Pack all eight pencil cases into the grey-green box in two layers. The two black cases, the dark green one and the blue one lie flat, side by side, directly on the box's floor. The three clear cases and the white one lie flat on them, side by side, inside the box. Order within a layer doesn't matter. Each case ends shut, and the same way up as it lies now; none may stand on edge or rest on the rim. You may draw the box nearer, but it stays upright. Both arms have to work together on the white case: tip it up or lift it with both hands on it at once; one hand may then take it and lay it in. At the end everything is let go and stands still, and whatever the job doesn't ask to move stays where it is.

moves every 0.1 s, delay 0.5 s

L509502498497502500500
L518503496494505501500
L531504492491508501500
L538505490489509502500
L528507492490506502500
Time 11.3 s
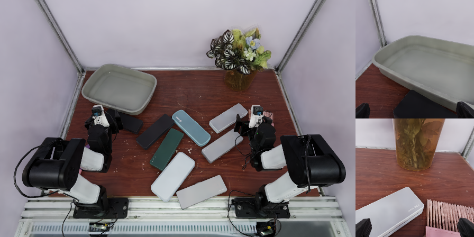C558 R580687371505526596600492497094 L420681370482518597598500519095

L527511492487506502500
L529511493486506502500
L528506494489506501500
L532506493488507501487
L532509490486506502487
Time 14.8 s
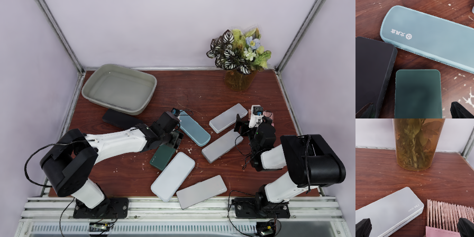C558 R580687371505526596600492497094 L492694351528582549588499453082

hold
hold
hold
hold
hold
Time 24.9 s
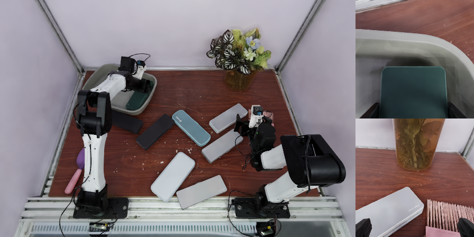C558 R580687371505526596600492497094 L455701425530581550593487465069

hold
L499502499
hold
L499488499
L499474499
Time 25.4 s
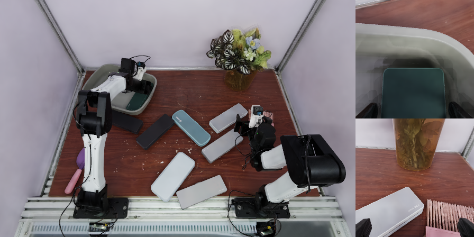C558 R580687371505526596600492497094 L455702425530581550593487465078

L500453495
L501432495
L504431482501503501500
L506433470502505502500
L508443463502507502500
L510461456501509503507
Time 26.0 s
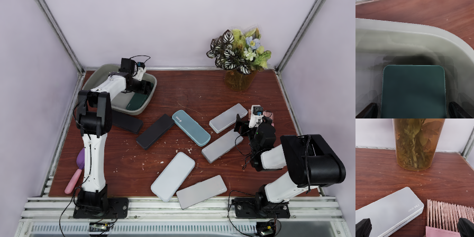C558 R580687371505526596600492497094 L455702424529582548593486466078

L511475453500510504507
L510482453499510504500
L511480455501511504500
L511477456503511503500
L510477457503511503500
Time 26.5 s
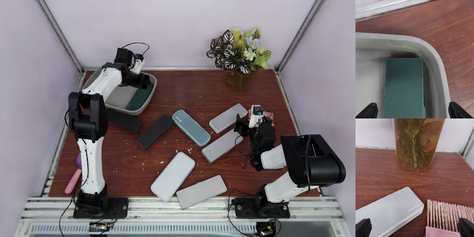C558 R580687371505526596600492497094 L456685417530583548593487464079

L511479458504511503500
L511483459504511503500
L510488459504511503500
L510492461504510503500
L510495463505510503500
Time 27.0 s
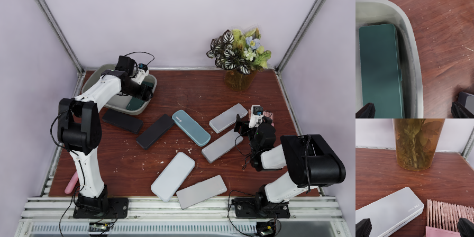C558 R580687371505526596600492497094 L460684398531587539589489455084

L510497465506509503500
L509501466506509502500
L508502470506508502500
L508502475506507501500
L507498483506506501500
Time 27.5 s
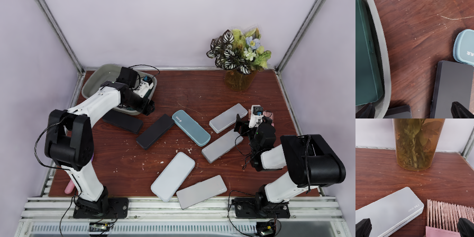C558 R580687371505526596600492497094 L463684382532588534584491446084

L506496488506505500500
L505494491506505500500
L505494491506505500500
L505493492505504500500
L504492494505504500500
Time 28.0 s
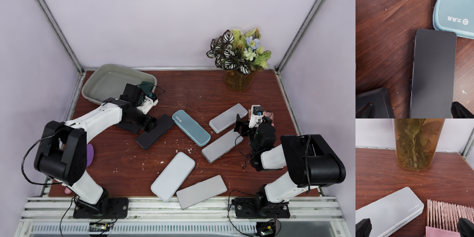C558 R580687371505526596600492497094 L466691366531590530579493439084

L504492495505503500500
L503492495505503500500
L503493494504503500500
L503492495504503499500
L503490498504503499500
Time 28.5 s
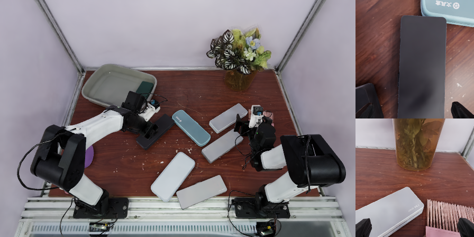C558 R580687371505526596600492497094 L468695360532590529576495435084

L502489499504502499500
L503488501504502499500
L502488501504502499500
L502488501504502499500
L502489501504502499500
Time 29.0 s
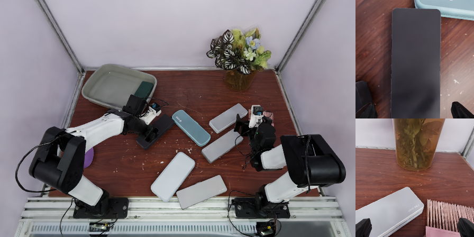C558 R580687371505526596600492497094 L468696358531590529575496434084

L502490500503502499500
L501495499
hold
hold
hold
L500510499
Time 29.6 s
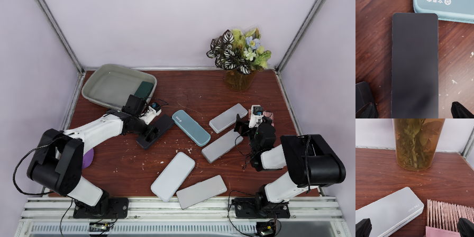C558 R580687371505526596600492497094 L469694358532589531574497433084

L501517499
L501521500
L502517502
L503516504
L502515503
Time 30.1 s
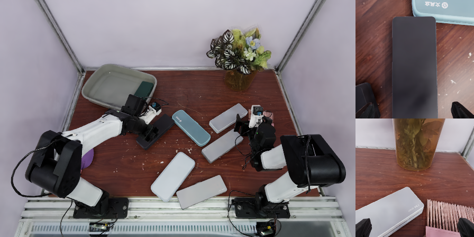C558 R580687371505526596600492497094 L469693358533589532573498432084

L502516503
L502516502
L502516502
L502515502
L501515501
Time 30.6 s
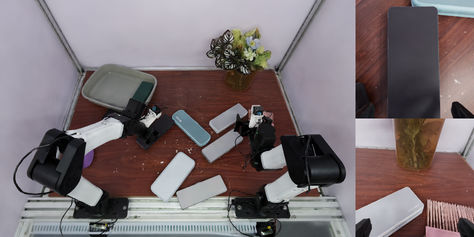C558 R580687371505526596600492497094 L468698357533589532573498432084

L501512501
L501509501
L501507501
L501507501
L501507500
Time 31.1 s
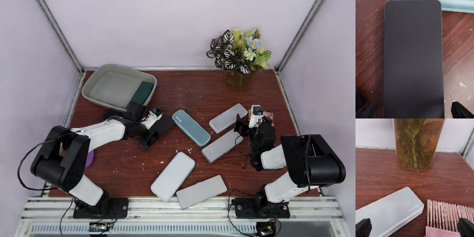C558 R580687371505526596600492497094 L469702357533589533573498432084

L501507500
L501506500
L501503500
hold
hold
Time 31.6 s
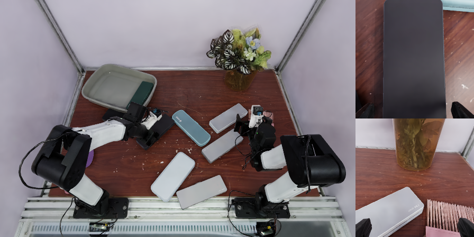C558 R580687371505526596600492497094 L469703357533588533573498432084

hold
L500500501501500500465
L500500501501500500465
L500500500500500500481
L500500500500500500483
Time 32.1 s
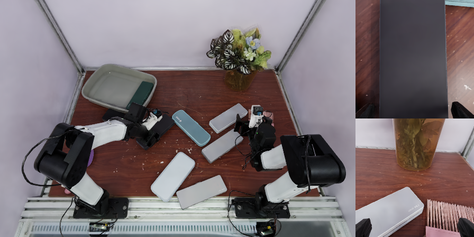C558 R580687371505526596600492497094 L469705357533589532573497432084

L500500500500500500483
L500500500500500500483
L500487500
L500475500
L499454500
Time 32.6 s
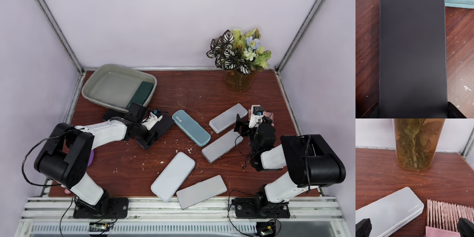C558 R580687371505526596600492497094 L469705357533589532573498432068

L500436501
L495425503
L488427500501498500490
L471440496497495500490
L457450495494493500490
L451466501494491499490
L455477505495492498490
L465485506496494497490
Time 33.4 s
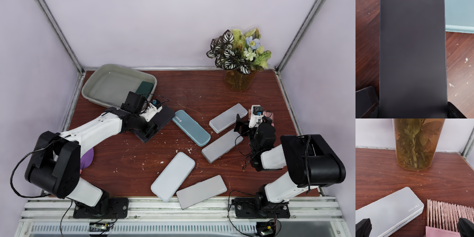C558 R580687371505526596600492497094 L470687360534588535573499432068

L473493515497496497490
L478499525498497497490
L481503529499498497490
L482502533500497497490
L484498538502496497490
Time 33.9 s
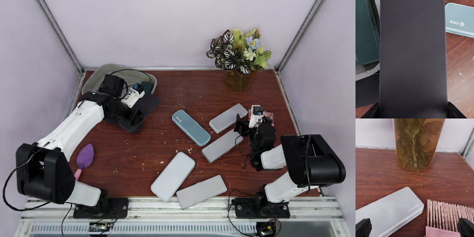C558 R580687371505526596600492497094 L453673364529589536582496443068

L486495541503496496490
L486495543503496496490
L486496544503496496490
L487496542503496497490
L486496542503495497490
